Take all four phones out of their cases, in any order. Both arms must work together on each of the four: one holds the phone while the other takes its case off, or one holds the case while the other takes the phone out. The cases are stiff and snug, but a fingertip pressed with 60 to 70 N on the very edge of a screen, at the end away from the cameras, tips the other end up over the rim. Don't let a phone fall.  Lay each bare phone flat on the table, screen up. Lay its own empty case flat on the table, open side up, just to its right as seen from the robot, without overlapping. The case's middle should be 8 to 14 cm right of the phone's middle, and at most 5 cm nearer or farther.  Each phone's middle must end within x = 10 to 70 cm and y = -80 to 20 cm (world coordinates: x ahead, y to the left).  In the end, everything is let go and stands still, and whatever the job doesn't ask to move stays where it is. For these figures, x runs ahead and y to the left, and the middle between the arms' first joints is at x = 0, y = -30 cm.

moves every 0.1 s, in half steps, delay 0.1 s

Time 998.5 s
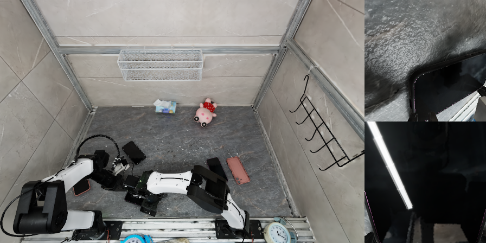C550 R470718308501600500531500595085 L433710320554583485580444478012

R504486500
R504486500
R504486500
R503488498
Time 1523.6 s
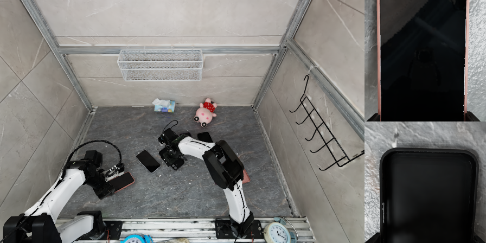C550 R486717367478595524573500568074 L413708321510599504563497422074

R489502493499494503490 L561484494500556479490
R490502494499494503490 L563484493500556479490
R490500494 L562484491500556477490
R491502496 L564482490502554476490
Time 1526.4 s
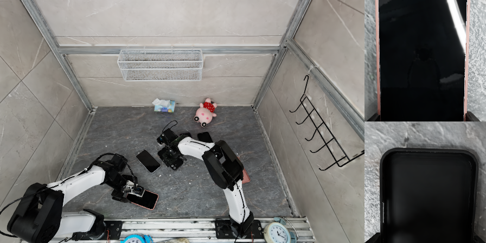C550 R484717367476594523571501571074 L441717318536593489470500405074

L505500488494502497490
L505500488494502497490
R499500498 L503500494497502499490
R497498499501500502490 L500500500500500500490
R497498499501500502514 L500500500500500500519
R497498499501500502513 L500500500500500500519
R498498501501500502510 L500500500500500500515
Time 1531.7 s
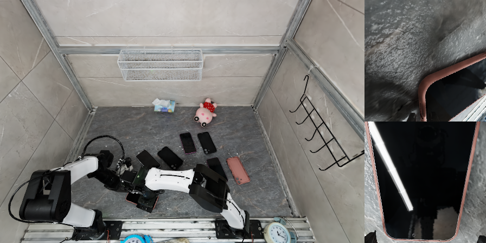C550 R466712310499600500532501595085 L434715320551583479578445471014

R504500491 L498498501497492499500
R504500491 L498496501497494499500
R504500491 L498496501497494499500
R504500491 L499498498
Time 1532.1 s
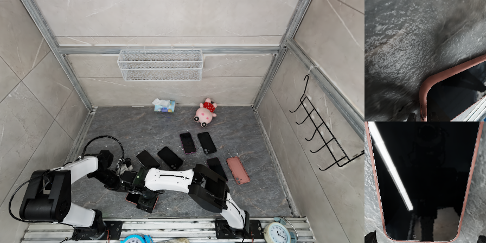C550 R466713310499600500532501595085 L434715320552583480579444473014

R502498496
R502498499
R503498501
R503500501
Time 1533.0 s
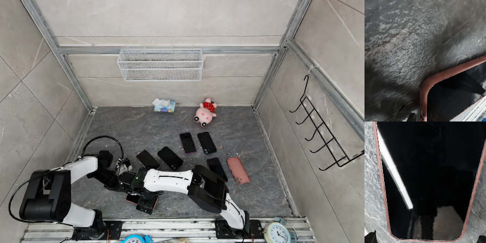C550 R466713309500600500531500595085 L434715320552583480579444475014

R500506500498502501489 L505502501
R500508500498502501493 L506502503
R500512500 L506504503
R501510502 L505504504
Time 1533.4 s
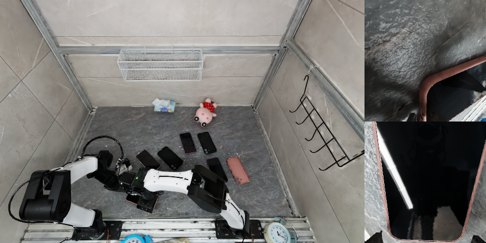C550 R466713309500600499531500595074 L434715320553583480579444476014

R503510501 L505504504
R503508501 L505504504
R503508501 L505504504
R503508501 L505504504
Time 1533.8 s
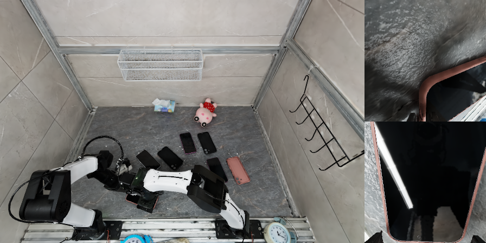C550 R466713309500600499531500595074 L434715320553583480579444476014

R503508501 L502504503
R504508500
R504506500
R503504498
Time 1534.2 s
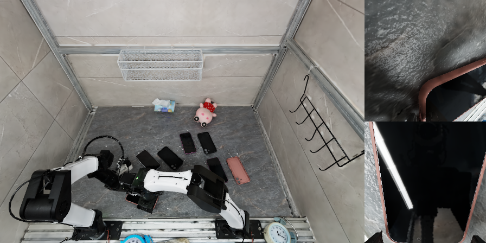C550 R467714309500600499531500595074 L434715321552583480579444475014

R500500500
hold
hold
hold
R498498501500500500513
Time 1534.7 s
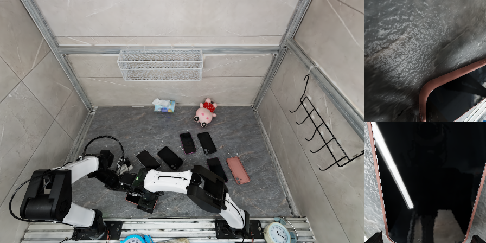C550 R467714309500600499531501595074 L434715321552583480579444475014

R497498502500500500513
R497500502500500500507
R497502502
R497502502
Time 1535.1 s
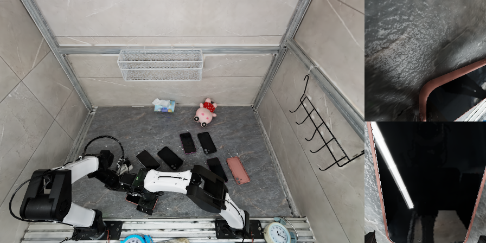C550 R467715309501600499531501595086 L434715321552583480579444475014

R497502502
R497508502
R497514502
R498512501
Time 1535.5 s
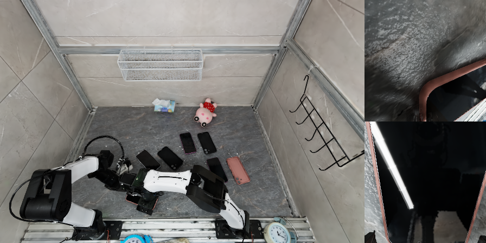C550 R466715309500600499531501595086 L434715321552583480579444475014

R500510500
R500506500
hold
hold
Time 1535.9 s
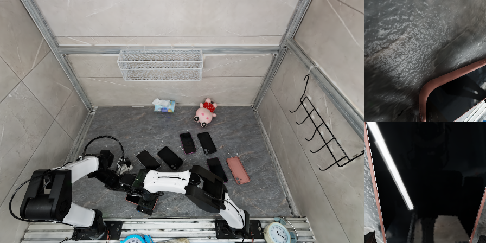C550 R466716309500600499531501595086 L434715321552583480579444475014

hold
R500502500502500499486
R500500500502500499486
R501500502500500500492
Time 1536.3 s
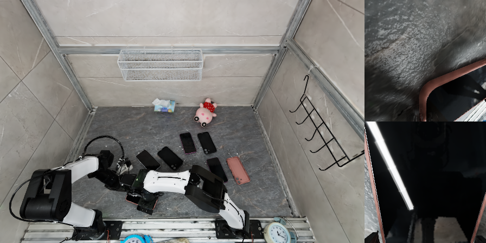C550 R466716309500600499531501595074 L434715321552583480579444475014

hold
hold
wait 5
R500500500500500500511
R500500500500500500511
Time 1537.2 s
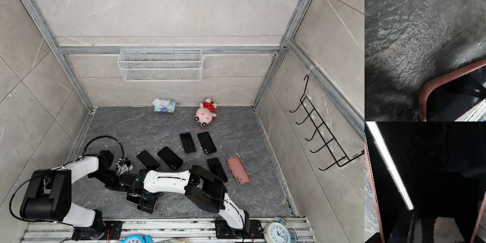C550 R466716309500600499531501595076 L434715321552583480579444475014

R500498500500500500507
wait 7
R498492501
R498486501
R498484501
R496480500
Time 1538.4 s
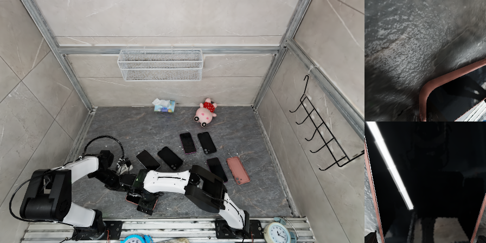C550 R467717309501600499531501595084 L434715321552583480579444475014

R494480501
R492482502
R492484502
R494484501
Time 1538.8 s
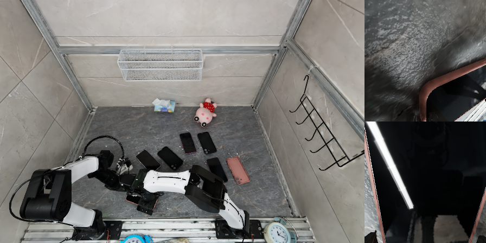C550 R467716309501600499531501595084 L434715321552583480579444475014

R494484501
R494484501
R494486501
R497490502
R498492501
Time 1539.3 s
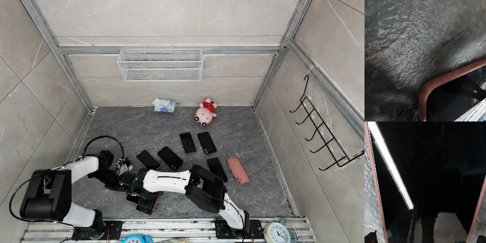C550 R466715309500600499531501595084 L434715321552583480579444475014

R498492501
R498492501
R498494501
R498494501
R498494501
R498494501
R498496501
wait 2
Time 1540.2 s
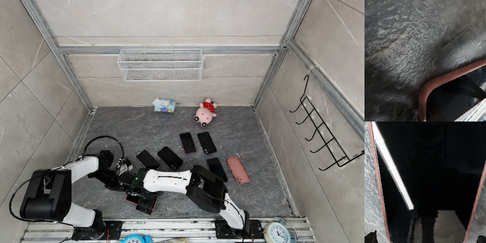C550 R466714309500600499531501595084 L434715321552583480579444475014

R500502500500500500487
R500502500500500500487
R500502500500500500492
hold
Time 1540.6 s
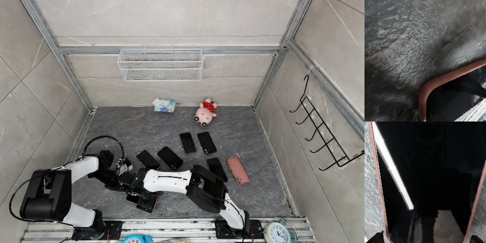C550 R466714309500600499531501595072 L434715321552583480579444475014

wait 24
R502504499
R503506498
R502508499
R500508500
R498510501500500500500
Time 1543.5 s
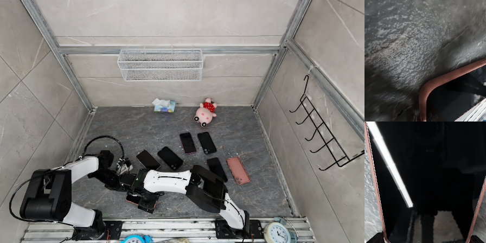C550 R467715308501600499531501595072 L434715321552583480579444475014

R502516499
R504520500501500497500
R506524499500500496500
R510528497498500492500
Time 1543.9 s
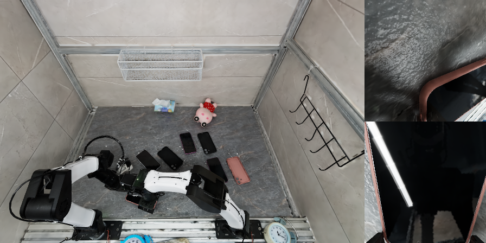C550 R467715308501600499531501595072 L434715321552583480579444475014

R512534497497500490500
R512532497499500491500
R512532497499500491500
R512532497499500491500
R511532496497500490500
R511532496497500490500
R511532496497500490500
R511532496498500492500
R512532497499500491500
R512532497498500489500 L505502497497504499500
R512532497498500489500 L509504492496506500500
R511532496497500490500 L508506490496506500500
R511532496498500492500 L506504494496504500500
R511532496498500492500 L502506492496502500500
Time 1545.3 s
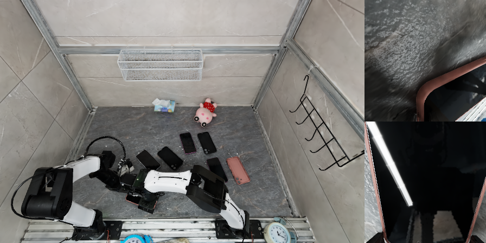C550 R467715308501600499531501595072 L435716319552582477579443475014

R512532497498500489500 L505508488493502500500
R512532497498500489500 L505510481491504501500
R512532497497500490500 L504514472488504500500
R511532496498500492500 L504516475489504502500
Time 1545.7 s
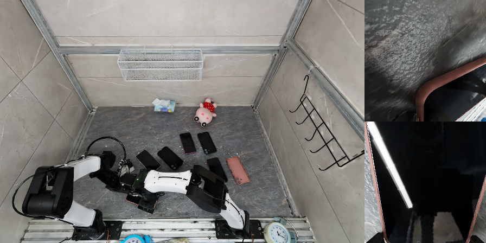C550 R467715308501600499531501595072 L435717319552582476578443475014

R511532496498500492500 L503518477492506502500
R512532497498500489500 L501526478495506503500
R512532497498500489500 L499532482497508506500
R512532497498500489500 L498536485500508507500
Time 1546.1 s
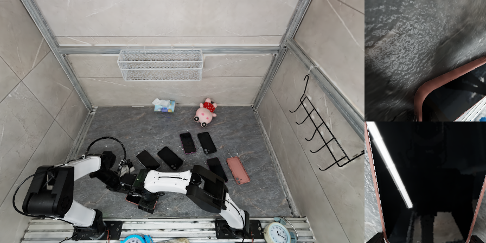C550 R467715308501600499531501595072 L436717319553581476578442476013

R511532496498500492500 L496542486501510509500
R511532496498500492500 L496548486502510511500
R511532496497500490500 L496552489504510511500
R512532497497500490500 L496550493506510510500
R512532497498500489500 L495548496507510512500
R512532497499500491500 L495548496507510512500
R512532497499500491500 L495548496509510511500
R511532496497500490500 L495548496507510512500
R511532496497500490500 L495548496507510512500
R511532496497500490500 L495548496506510510500
R512532497499500491500 L495548496507510512500
R512532497499500491500 L495548496507510512500
R512532497499500491500 L495548496507510512494
R511532496497500490500 L495548496507510512494
R511532496497500490500 L495548496507510512495
R511532496498500492500 L495548496506510510490
R512532497499500491500 L495548496506510510490
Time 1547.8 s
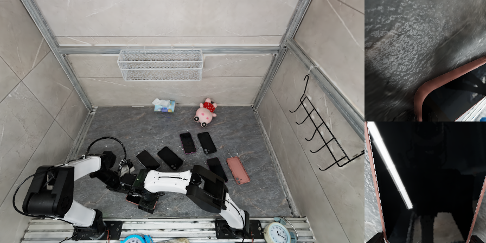C550 R467715308501600499531501595072 L436717319553581476578442475012

R512532497499500491500 L495546496506510510490
R512532497498500492500 L495546496506510510504
R511532496498500492500 L495546496506510510500
R511532496498500492500 L495546496506510510500
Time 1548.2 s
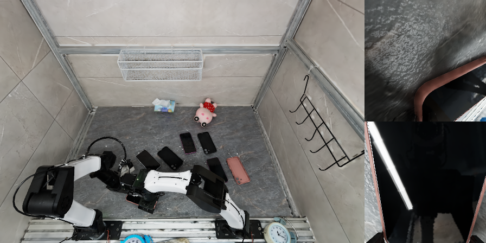C550 R467715308501600499531501595072 L436717319553581476578442475012

R512532497499500491500 L495546496506510510490
R511532496499500491500 L495546496506510510490
R511532496498500492500 L495546496506510510504
R511532496498500492500 L495546496506510510500
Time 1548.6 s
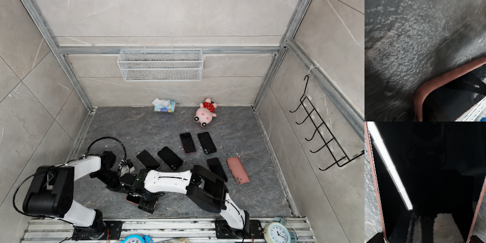C550 R467715308501600499531501595072 L436717319553581476578442475012

R511532496498500492500 L494550494507510512500
R511532496498500492500 L493552495507510512500
R512532497499500491500 L493552495507510512490
R512532497499500491500 L493552495507510512504
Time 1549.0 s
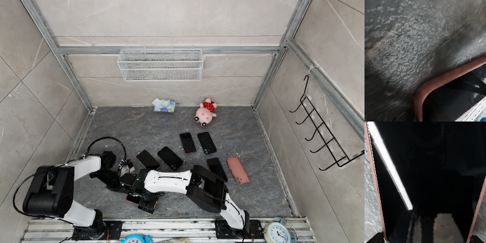C550 R467715308501600499531501595072 L436717319553581476578442475012

R511532496498500492500 L493552495507510512500
R511532496497500490500 L493552495507510512500
R511532496497500490500 L493552495507510512500
R511532496499500491500 L493552495507510512500
R512532497499500491500 L493552495507510512500
R512532497499500491500 L493552495507510512500
R511532496498500492500 L493552495507510512490
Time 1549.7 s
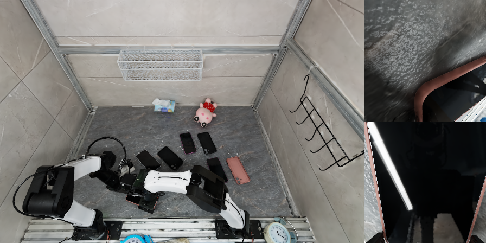C550 R467715308501600499531501595072 L436717319553581476578442475012

R511532496498500492500 L493552495507510512490
R511532496498500492500 L493552495507510512490
R511532496498500492500 L493552495507510512490
R511532496498500492500 L493552495507510512490
R511532496499500491500 L493552495507510512490
R512532497499500491500 L493552495507510512490
R512532497499500491500 L493552495507510512490
R512532497498500492500 L493552495507510512490
R511532496497500490500 L493552495507510512490
R511532496497500490500 L493552495507510512490
R511532496498500492500 L493552495507510512490
R511532498499500491500 L493552495507510512490
R512532497499500491500 L493552495507510512490
R512532497499500491500 L493552495507510512490
R511532496498500492500 L493552495507510512490
R511532496497500490500 L493552495507510512490
R511532496497500490500 L493552495507510512490
R511532496498500492500 L491552496507510512490
R511532498499500491500 L491552496507510512490
R512532497499500491500 L491552496507510512490
R512532497499500491500 L491552496507510512490
R511532496497500490500 L491552496507510512490
R511532496497500490500 L491552496507510512490
R511532496498500492500 L491552496507510512490
R510532497499500491500 L491552496507510512490
R511532498499500491500 L491552496507510512490
R512532497499500491500 L491552496507510512490
R511532496498500492500 L491552496507510512490
R511532496497500490500 L491552496507510512490
R511532496497500490500 L491552496507510512490
R511532496498500492500 L491552496507510512490
R510532497499500491500 L491552496507510512490
R512532497499500491500 L489552497507510512490
R512532497499500491500 L489552497507510512490
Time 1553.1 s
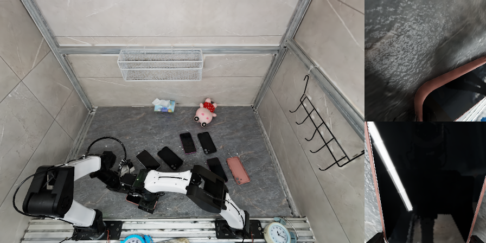C550 R467715308501600499531501595072 L436717319553581476578442475011

R511532496497500490500 L489552497507510512490
R511532496497500490500 L489552497507510512490
R511532496498500492500 L489552497507510512490
R510532497499500491500 L489552497507510512490
R512532497499500491500 L489552497507510512490
R512532497498500492500 L489552497508510514490
R511532496497500490500 L489552497508510514490
R511532496497500490500 L489552497508510514490
R511532496499500491500 L489552497506510515491
R511532498499500491500 L489552497505510513491
R512532497499500491500 L489552497507510512491
R511532496497500490500 L489552497507510512491
R511532496497500490500 L489552497508510514491
R511532496498500492500 L487552498508508514491
R510532497499500491500 L485552497506508515491
R511532498499500491500 L485552497506510515491
R512532497498500492500 L485552497508510514491
R511532496497500490500 L487552498507508512491
R511532496498500492500 L487552498507508512491
R510532497498500492500 L487552498506508515491
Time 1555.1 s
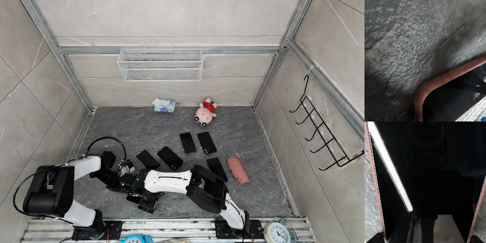C550 R467715308501600499531501595072 L436717319553581476577442474011

R512532497499500491500 L487552498506508515491
R512532497499500491500 L487552498506508515491
R512532497499500491500 L487552498506508515491
R511532496497500490500 L487552498506508515491
R511532496497500490500 L487552498506508515491
R511532496498500492500 L487552498506508515491
R510532497499500491500 L487552498506508515491
R511532498499500491500 L487552498506508515491
R512532497498500489500 L487552498506508515491
R511532496497500490500 L487552498506508515491
R511532496497500490500 L487552498506508515491
R510532497498500492500 L487552498506508515491
R510532497498500492500 L487552498506508515491
R512532497498500489500 L486552499506508515491
R511532498499500491500 L484552500506508515491
R511532498499500491500 L484552500506508515491
R511532496497500490500 L483552498506508515491
R511532496497500490500 L484552500506508515491
R511532496498500492500 L486552499506508515491
R511532498499500491500 L484552500506508515491
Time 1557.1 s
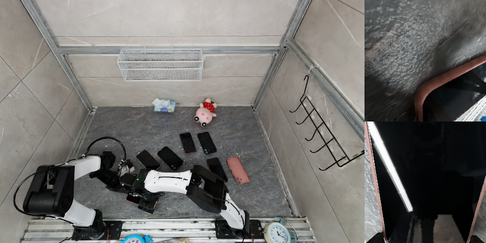C550 R467715308501600499531501595072 L436717319554581476577441474010

R512532497499500491500 L484552500506508515491
R511532496499500491500 L486552499506508515491
R511532496497500490500 L485552497507508517491
R511532496497500490500 L484552500507508517491
R511532496497500490500 L484552500507508517491
R510532497499500491500 L485552497507508517491
R510532497499500491500 L486552499507508517491
R512532497499500491500 L486552499507508517491
R511532496497500490500 L484552500507508517491
R511532496497500490500 L484552500507508517491
R511532496497500490500 L485552497507508517491
R510532497498500492500 L485552497507508517491
R511532498499500491500 L486552499507508517491
R511532498499500491500 L486552499507508517491
R512532497498500489500 L483552498507508517491
R511532496497500490500 L481552499507508517491
R511532496497500490500 L481552499507508517491
R510532497498500492500 L481552499507508517491
R510532497499500491500 L481552499507508517491
R512532497499500491500 L481552499507508517491
R511532496498500489500 L481552499507508517491
R511532496497500490500 L481552499507508517491
R511532496497500490500 L481552499507508517491
R510532497498500492500 L481552499507508517491
R510532497498500492500 L481552499507508517491
R511532498499500491500 L481552499507508517491
R512532497499500491500 L481552499507508517491
R512532497499500491500 L481552499507508517491
R511532496497500490500 L481552499507508517491
R511532496497500490500 L481552499507508517491
R511532496497500490500 L481552499507508517491
R510532497499500491500 L481552499507508517492
R511532498499500491500 L481552499507508517492
R511532498499500491500 L481552499507508517492
R511532496497500490500 L481552499507508517492
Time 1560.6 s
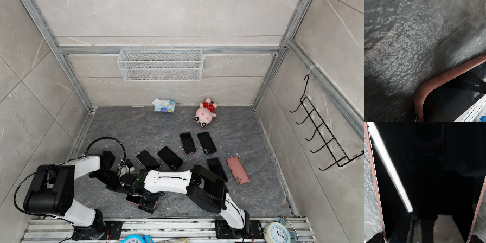C550 R467715308501600499531501595072 L436717319555580476576440474010

R511532496497500490500 L479552500507508517492
R511532496498500492500 L479552500508508518492
R510532497499500491500 L479552500507508519492
R511532498499500491500 L479552500507508519492
R511532496497500490500 L479552500507508519492
R511532496497500490500 L479552500507508519492
R511532496497500490500 L479552500507508519492
R511532498499500491500 L479552500507508519492
R511532498499500491500 L479552500507508519492
R510532497499500491500 L479552500507508519492
R511532496497500490500 L479552500507508519492
R511532496497500490500 L479552500507508519492
R511532496497500490500 L479552500507508519492
R510532497499500491500 L479552500507508519492
R511532498499500491500 L478552501507508519492
R512532497499500491500 L476552502507508519492
R511532496497500490500 L478552501507508519492
R511532496497500490500 L477552500507508519492
R511532496497500490500 L477552500507508519492
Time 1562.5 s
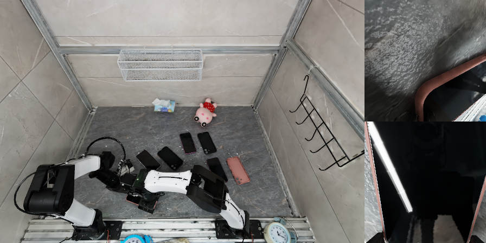C550 R467715308501600499531501595072 L436717319556579475575439474010

R510532497499500491500 L478552501507508519492
R511532498499500491500 L478552501507508519492
R512532497499500491500 L478552501507508519492
R511532496497500490500 L477552500507508519492
R511532496497500490500 L477552500507508519492
R511532496497500490500 L477552500507508519492
R510532497498500492500 L478552501507508519492
R511532498499500491500 L478552501507508519492
R511532498499500491500 L478552501508508521492
R511532498499500491500 L477552500507508519492
R511532496497500490500 L477552500508508521492
R511532496497500490500 L478552501508508521492
R511532496497500490500 L478552501508508521492
R510532497499500491500 L478552501507508519492
R511532498499500491500 L478552501507508519492
R511532498499500491500 L476552502508508521492
R511532496497500490500 L473552502508508521492
R511532496497500490500 L473552502508508521492
R511532496497500490500 L473552502508508521492
R510532497499500491500 L475552501508510521492
R511532498499500491500 L475552501508510521492
R512532497499500491500 L475552501508508521492
R511532496497500490500 L475552501508508521492
R511534496497500490500 L475552501508508521492
R511532496497500490500 L473552502508508521492
R511532496499500491500 L473552502508508521492
R512532497499500491500 L473552502508508521492
R512534497498500489500 L475552501508508521492
R511534496497500490500 L475552501506508522492
R511532496497500490500 L475552501506508522492
R511532496497500490500 L475552501506508522492
R511534496498500489500 L474552499506508522492
R511532498499500491500 L474552499506508522492
R511532498499500491500 L474554499506508522492
R511532496497500490500 L474554499506508522492
R511532496497500490500 L475552501506508522492
R511532496497500490500 L475552501506508522492
R510532497499500491500 L474552499506508522492
R511532498499500491500 L474554499506508522492
R511532498499500491500 L474554499506508522492
R511532496497500490500 L474552499506508522492
R511532496497500490500 L474552499506508522492
R511532496497500490500 L474552499506508522492
R510534497499500491500 L474554499506508522492
R510534497499500491500 L474554499506508522492
R511532498499500491500 L476552498507508524492
R511534496497500490500 L477550497506508526492
R511532496497500490500 L477548497506508526492
R511532496497500490500 L479548496506508529493
R511532496498500492500 L478550494506508529492
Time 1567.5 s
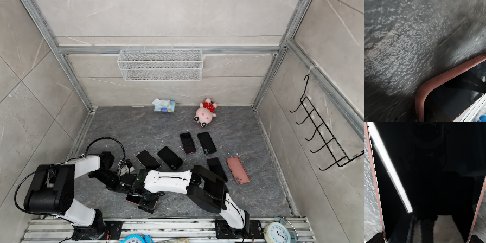C550 R467715308501600499531501595072 L435717319555580476575440474009

R511532498499500491500 L478550494504508527493
R512534497498500489500 L479550496505506525493
R512532497498500489500 L479550496504506523493
R511532496497500490500 L479550496504506523493
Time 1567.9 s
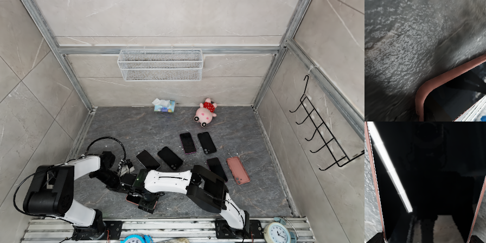C550 R467715308501600499531501595072 L435717319554581476577441474009

R510532497498500492500 L479550496504508523493
R510532497498500492500 L479550496504508523493
R511532498499500491500 L479550496504508523493
R512532497498500489500 L479550496504506523493
R511532496497500490500 L479550496504508523493
R511532496497500490500 L479550496504508523493
R510532497498500492500 L479550496504508523493
R510532497499500491500 L479550496504508523493
R511532498499500491500 L479550496504508523493
R511532498499500491500 L479550496504508523493
R511532496497500490500 L479550496504508523493
R511534496497500490500 L479550496504508523493
R511532496497500490500 L479550496504508523493
R510532497499500491500 L479550496504508523493
R511532498499500491500 L479550496504508523493
R511532498499500491500 L479550496504508523493
R511532496497500490500 L479550496504508523493
R511534496497500490500 L479550496504508523493
R511534496497500490500 L476546495504506523493
R511532496498500492500 L475544496504506523493
R511532498499500491500 L475544496504506523493
R511534498498500489500 L476544495502506524493
R511532498499500491500 L475546494502506524493
R511532496498500492500 L474546492502506524493
R511534496497500490500 L476546491502506524493
R511534496497500490500 L474546492502506524493
R510534497497500490500 L475546494502506524493
R512532497499500491500 L475546494502506524493
R511532498499500491500 L476546491502506524493
R512534497498500489500 L476546491502506524494
R511532496497500490500 L477546493502506524494
R511534496497500490500 L475546494502506524494
R510532497497500490500 L475546494501508522494
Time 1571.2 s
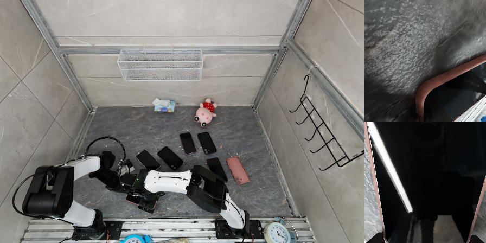C550 R467715308501600499531501595072 L435717319553581476577442474007

R510532497499500491500 L477546493501508522495
R511532498499500491500 L480550489503508521495
R511532498499500491500 L483556487502508520495
R511534496497500490500 L482554490502508520495
R511534496497500490500 L483552494503508521495
R511532496497500490500 L483552494505508520495
R510532497499500491500 L483552494505508520495
R511534498499500491500 L483552494505508520495
R512534497498500489500 L483552494505508520495
R511534496497500490500 L483552494505508520495
R511532496497500490500 L483552494505508520495
R511534496497500490500 L485552490503508521495
R510532497499500491500 L487554489503508521495
R511532498499500491500 L489554485503508521495
R511532498499500491500 L491554484503508521495
R510532497497500490500 L491552484502508520495
